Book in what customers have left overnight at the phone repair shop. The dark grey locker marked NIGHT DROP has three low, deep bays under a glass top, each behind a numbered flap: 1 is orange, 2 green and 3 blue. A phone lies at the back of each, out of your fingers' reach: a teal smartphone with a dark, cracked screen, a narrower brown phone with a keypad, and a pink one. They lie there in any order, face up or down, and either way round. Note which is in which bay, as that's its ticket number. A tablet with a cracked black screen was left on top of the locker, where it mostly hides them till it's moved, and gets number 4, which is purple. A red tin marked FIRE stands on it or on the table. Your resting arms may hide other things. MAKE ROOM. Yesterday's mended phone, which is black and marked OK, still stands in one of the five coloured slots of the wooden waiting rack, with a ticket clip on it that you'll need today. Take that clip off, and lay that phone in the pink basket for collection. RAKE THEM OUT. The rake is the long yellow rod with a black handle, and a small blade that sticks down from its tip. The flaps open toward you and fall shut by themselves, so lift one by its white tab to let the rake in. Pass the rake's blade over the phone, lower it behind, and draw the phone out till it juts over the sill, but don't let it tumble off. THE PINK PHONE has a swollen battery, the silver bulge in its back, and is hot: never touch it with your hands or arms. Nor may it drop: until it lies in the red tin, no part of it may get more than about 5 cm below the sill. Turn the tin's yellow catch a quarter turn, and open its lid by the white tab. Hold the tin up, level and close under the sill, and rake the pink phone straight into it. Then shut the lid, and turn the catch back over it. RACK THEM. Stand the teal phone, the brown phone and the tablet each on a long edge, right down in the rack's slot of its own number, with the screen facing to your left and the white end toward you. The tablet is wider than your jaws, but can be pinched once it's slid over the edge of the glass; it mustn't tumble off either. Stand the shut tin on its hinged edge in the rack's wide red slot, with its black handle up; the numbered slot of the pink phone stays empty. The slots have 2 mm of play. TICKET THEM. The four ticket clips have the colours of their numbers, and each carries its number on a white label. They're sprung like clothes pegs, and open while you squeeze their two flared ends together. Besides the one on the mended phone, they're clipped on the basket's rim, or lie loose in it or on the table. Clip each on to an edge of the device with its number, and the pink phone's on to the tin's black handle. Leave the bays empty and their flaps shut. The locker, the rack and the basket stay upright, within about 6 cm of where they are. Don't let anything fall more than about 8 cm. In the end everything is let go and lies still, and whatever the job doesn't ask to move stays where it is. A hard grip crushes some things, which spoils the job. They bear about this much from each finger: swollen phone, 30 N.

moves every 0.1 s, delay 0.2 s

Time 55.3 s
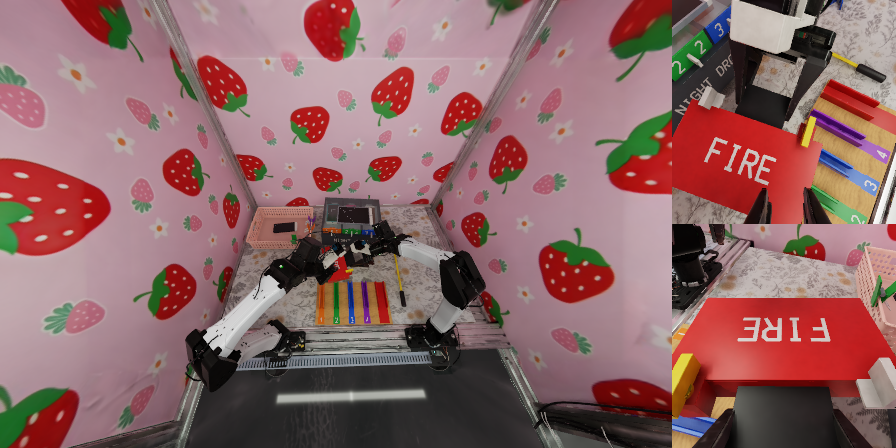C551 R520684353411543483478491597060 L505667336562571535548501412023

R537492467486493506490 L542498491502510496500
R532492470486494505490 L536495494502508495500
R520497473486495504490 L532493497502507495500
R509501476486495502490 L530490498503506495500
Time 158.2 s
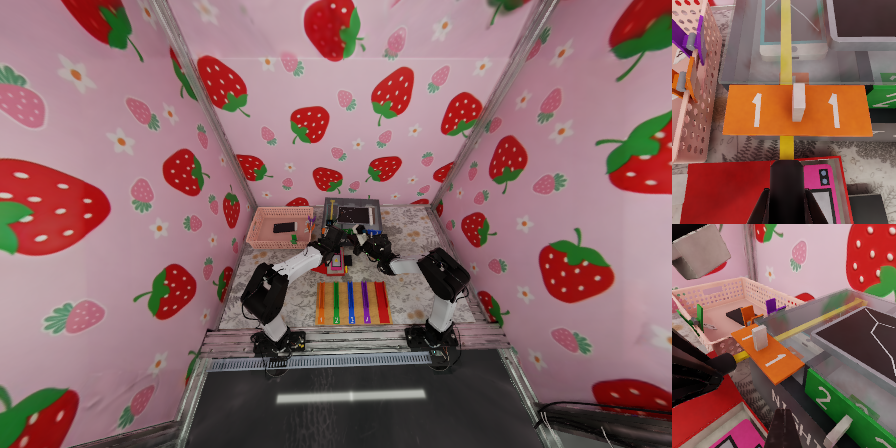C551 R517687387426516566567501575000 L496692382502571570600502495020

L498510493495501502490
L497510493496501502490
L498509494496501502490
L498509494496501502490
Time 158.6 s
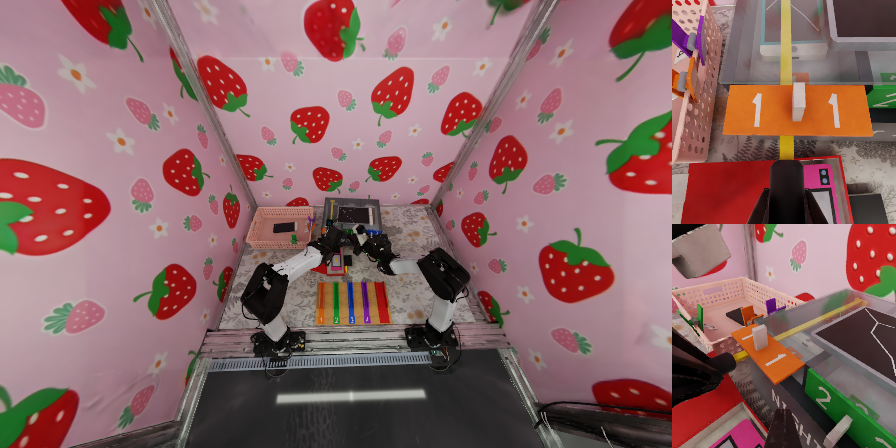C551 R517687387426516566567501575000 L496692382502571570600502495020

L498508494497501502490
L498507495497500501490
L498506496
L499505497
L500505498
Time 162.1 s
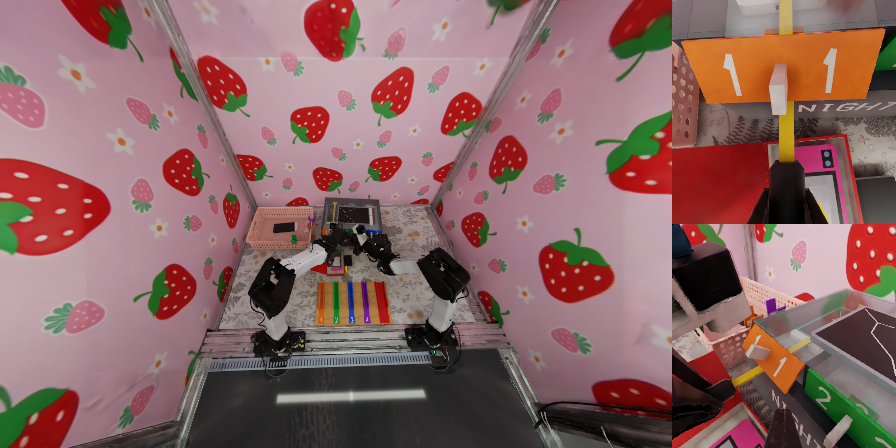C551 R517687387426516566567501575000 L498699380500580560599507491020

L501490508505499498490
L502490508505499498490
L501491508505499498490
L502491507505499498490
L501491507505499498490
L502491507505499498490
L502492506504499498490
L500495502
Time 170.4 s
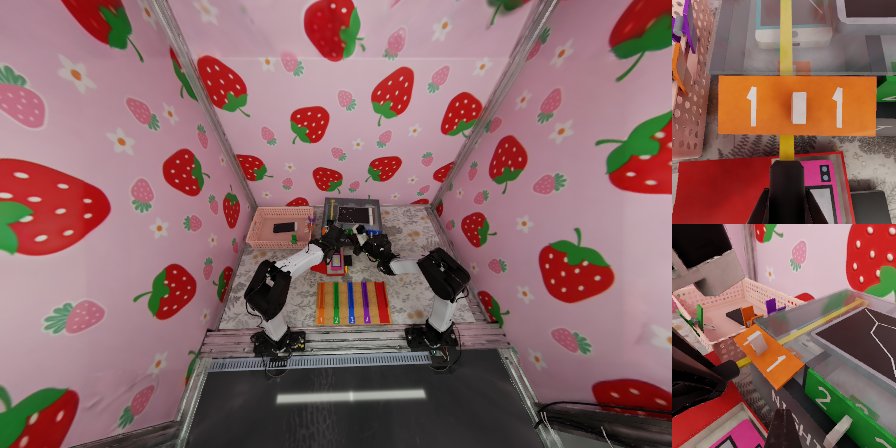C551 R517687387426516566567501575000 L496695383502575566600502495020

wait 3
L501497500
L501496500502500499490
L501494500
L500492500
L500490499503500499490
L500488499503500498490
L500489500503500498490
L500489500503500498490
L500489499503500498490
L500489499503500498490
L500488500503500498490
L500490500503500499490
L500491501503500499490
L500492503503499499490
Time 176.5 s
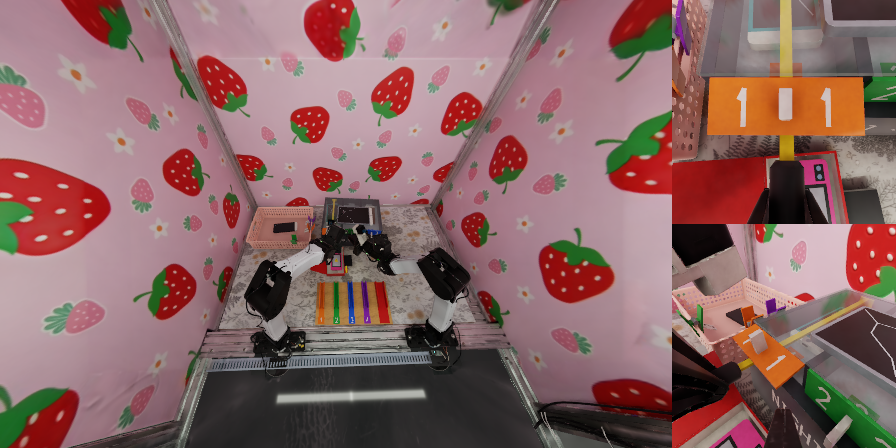C551 R517687387426516566567501575000 L498694383504575566600501493020

L499508497497501502490
L499508496497501502490
L498507495497501502490
L498507495497501502490
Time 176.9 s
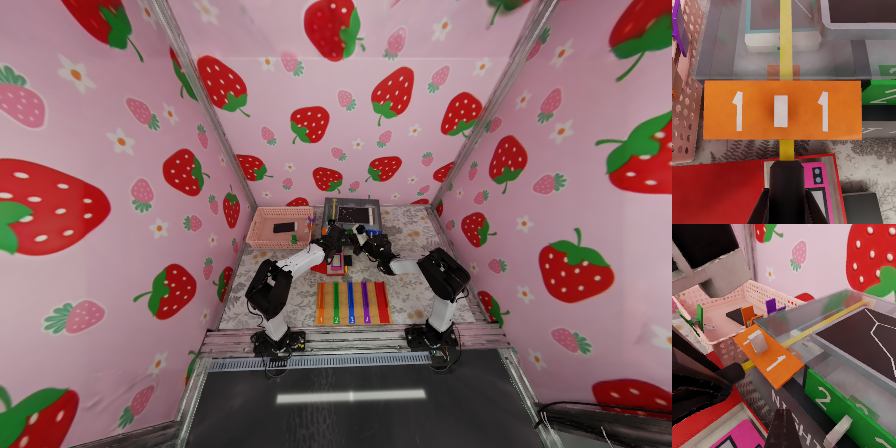C551 R517687387426516566567501575000 L498695383504575566600500493020

L498507495497501502490
L498507495497501502490
L498507495497501502490
L498507495497501502490
L498507495497501502490
L497507495497501502490
L497507496497500502490
L497507496497500501490
L497506496497500501490
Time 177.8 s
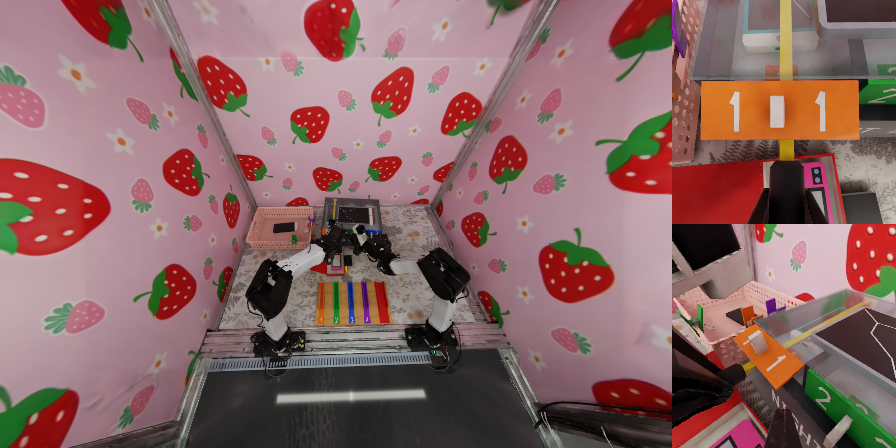C551 R517687387426516566567501575000 L498695383504575566600501493020

L497506496497500501490
L497505496
L498504497
L499503498
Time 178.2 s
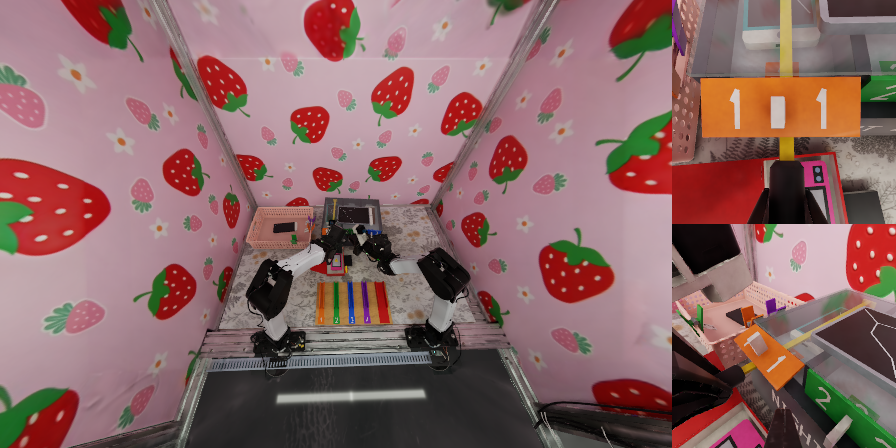C551 R517687387426516566567501575000 L498695383504576565600502493020

L499502499
hold
hold
hold
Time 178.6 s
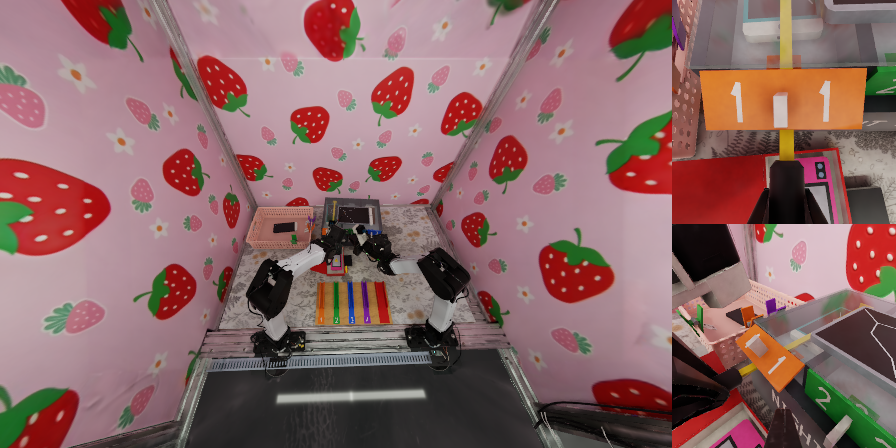C551 R517687387426516566567501575000 L498696382503576564600502492020

hold
hold
L498503497498500501490
L496506494497500502490
L496507493495499502490
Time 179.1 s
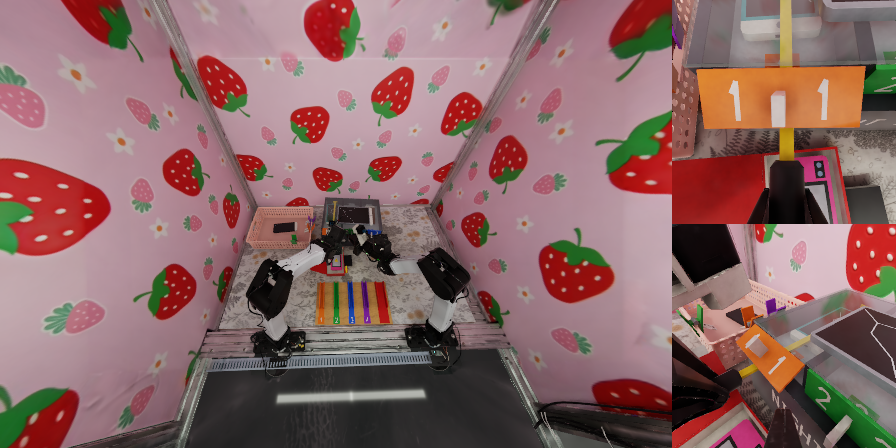C551 R517687387426516566567501575000 L498696382504577564600502492020

L496506493494499501490
L496505492492499501490
L496505491491499501490
L496505491491499501490
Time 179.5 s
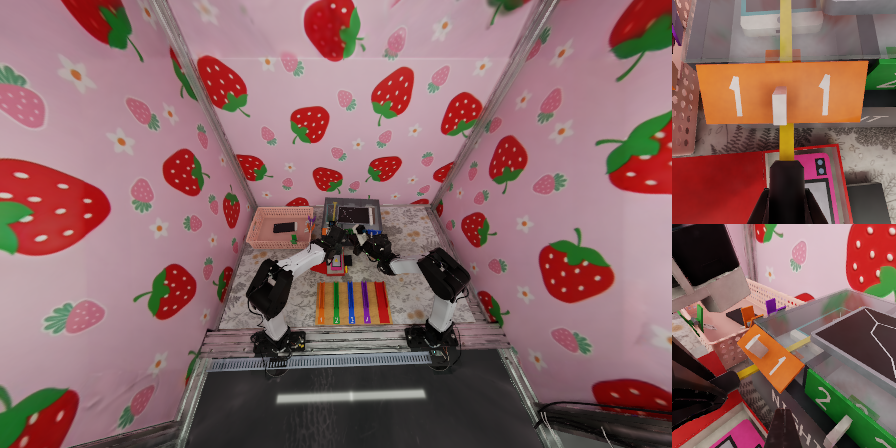C551 R517687387426516566567501575000 L498696381503578563600502492020

L495505491490499502490
L495504491490499502490
L495504490490499502490
L495504490490499501490
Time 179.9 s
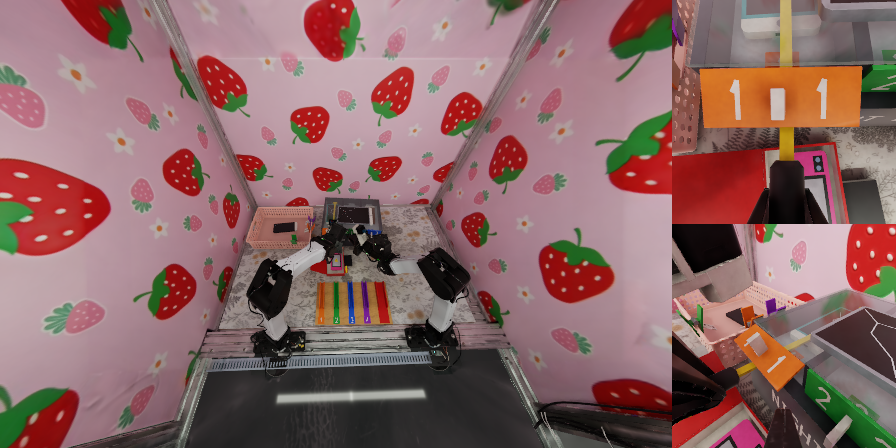C551 R517687387426516566567501575000 L498694381503579561600502492020

L495504490489499502490
L495504491489499502490
L495504492489499502490
L493507488490499502490
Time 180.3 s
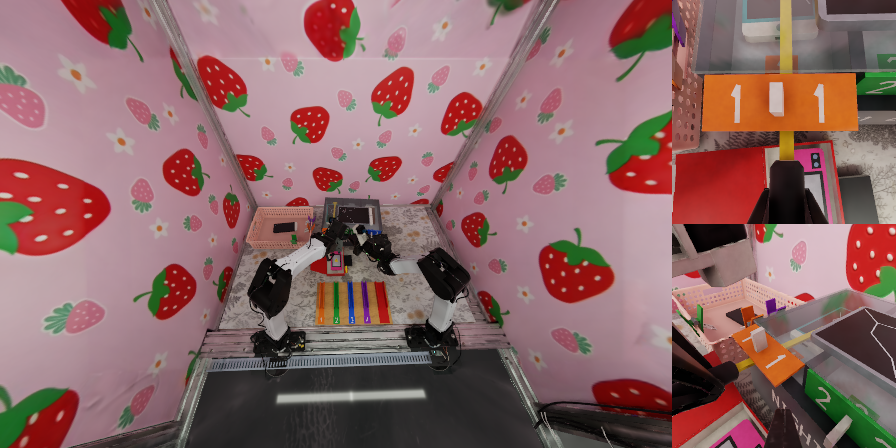C551 R517687387426516566567501575000 L499692382503582558600502493020

L492509485490499502490
L491510482490499502490
L491509479490499502490
L490509473490499502490
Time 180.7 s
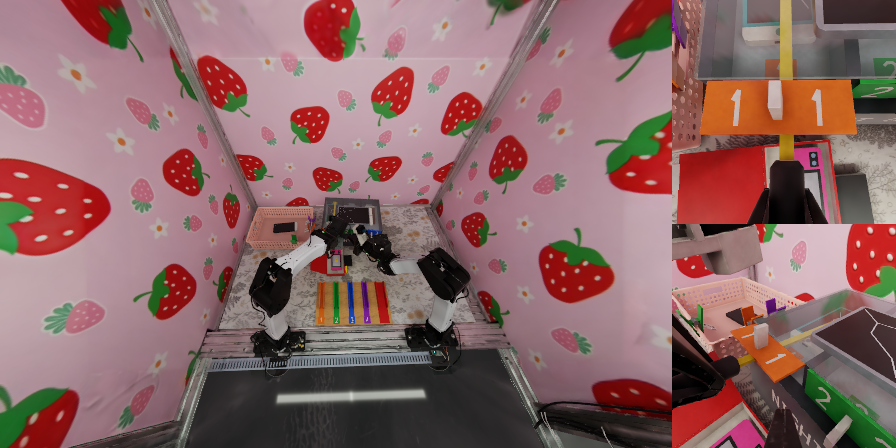C551 R517687387426516566567501575000 L499691382503582557600501493020

L489509465489499502490
L487509459489500502490
L486508456489499503490
L489507456490500503490
L490507456490500503490
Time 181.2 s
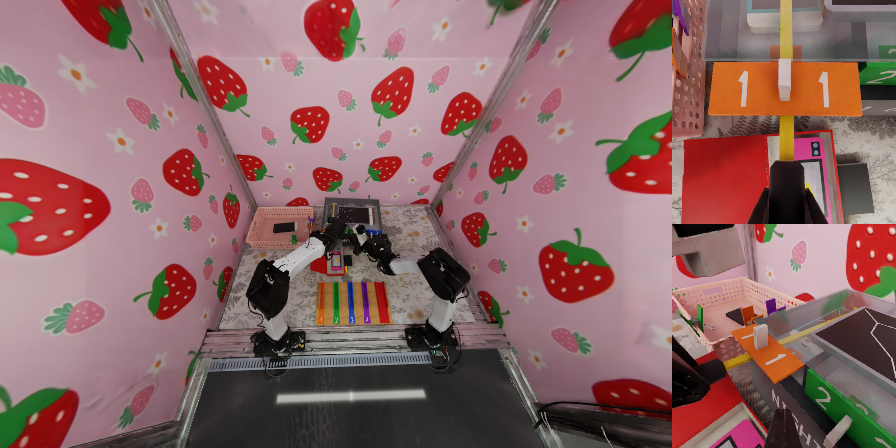C551 R517687387426516566567501575000 L497691377503584554600501494020

L489508457490500503490
L488507457491500503490
L488507458491499503490
L488507458491499503490
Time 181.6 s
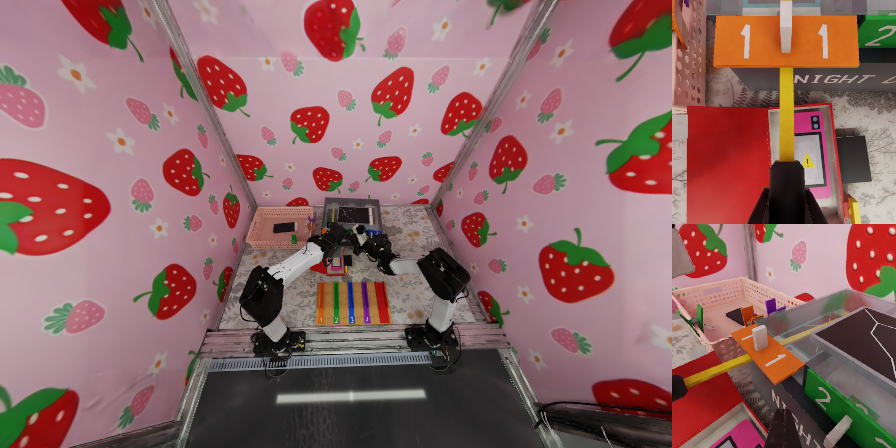C551 R517687387426516566567501575000 L497690369503585552600500493020

L489507460491499503490
L488507462492499503490
L488507464492499503490
L488507467492499503490
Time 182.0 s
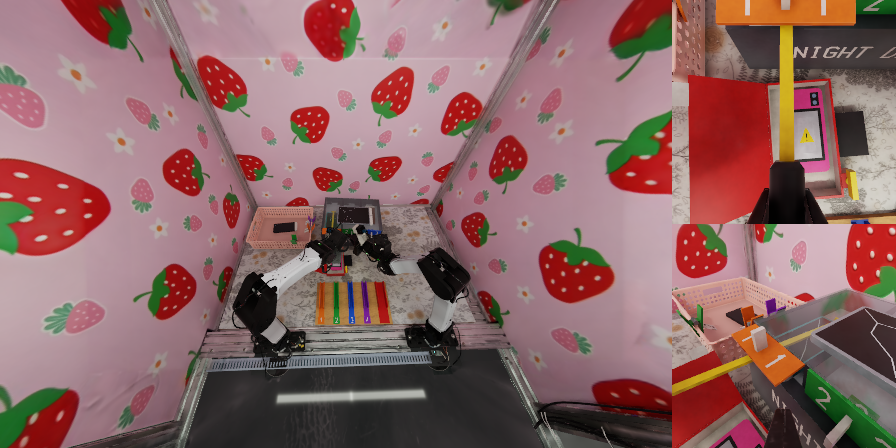C551 R517687387426516566567501575000 L496690361504587550600500493020

L489507472492499503490
L489508474493499503490
L489508474493500503490
L489508472493500503490
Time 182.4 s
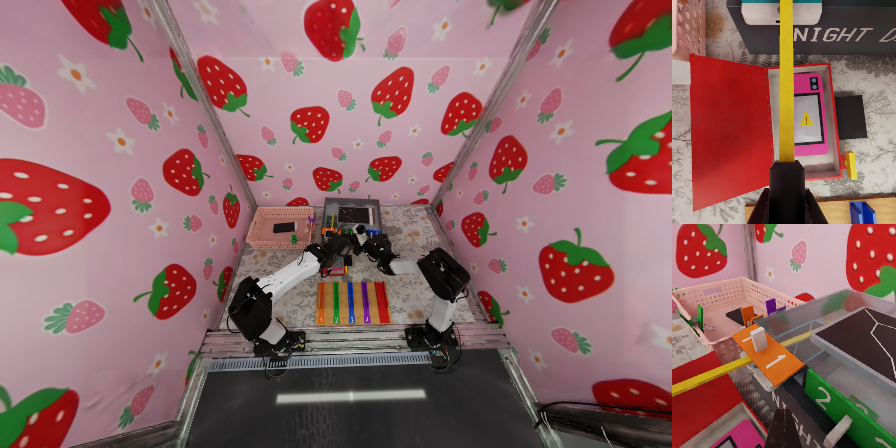C551 R517687387426516566567501575000 L496690357504587549600500494020

L489507474493500503490
L491508477495500503490
L493509479497500502490
L493509481497499502490
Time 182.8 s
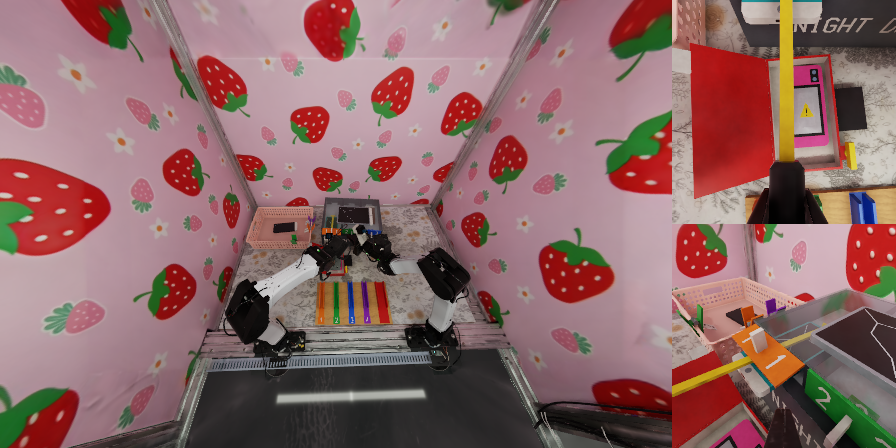C551 R517687387426516566567501575000 L496690354504587549600499493020

L493507484496499502490
L493506486496499502490
L492506487495500502490
L492506487495500502490
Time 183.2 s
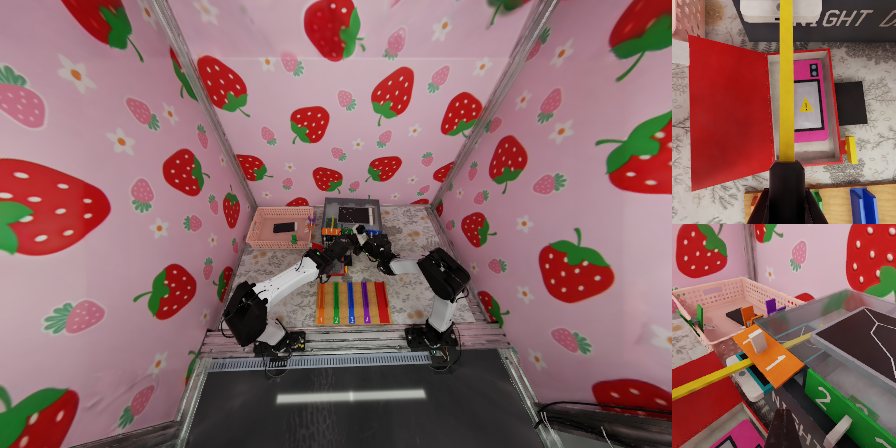C551 R517687387426516566567501575000 L496691353504587549600500493020

L492506487495500502490
L493506488496500502490
L494506489496500502490
L495505492496500502490
L495505494497499502490
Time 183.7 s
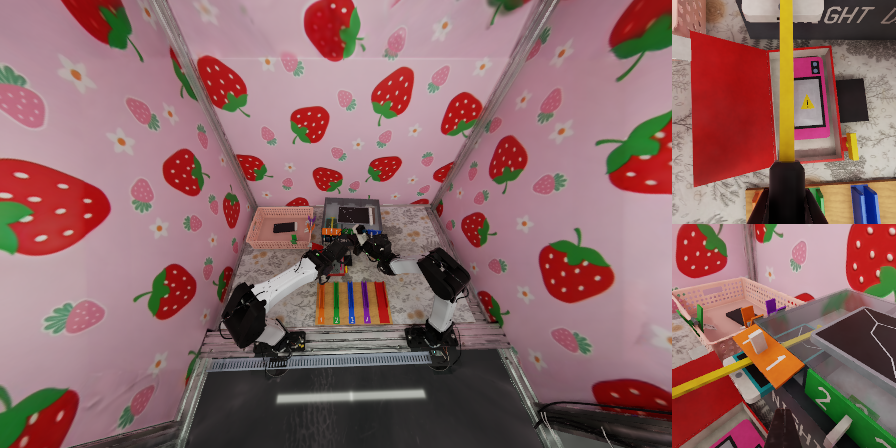C551 R517687387426516566567501575000 L495691351504587549600500493020

L496504496497500502490
L497504497
L498503498
L499502499
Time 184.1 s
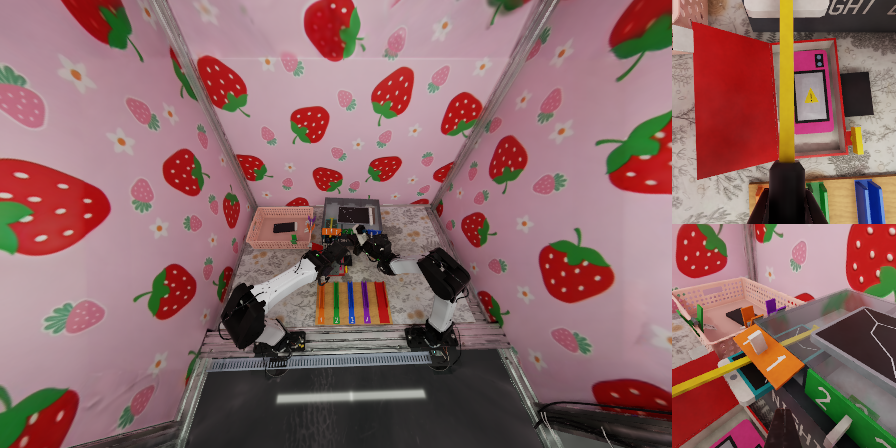C551 R517687387426516566567501575000 L494691350502588547600501494020

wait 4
L505498505502500498490
L510495510505500495490
L514493513507500493490
L517490517508500492490
L512493517510500492490
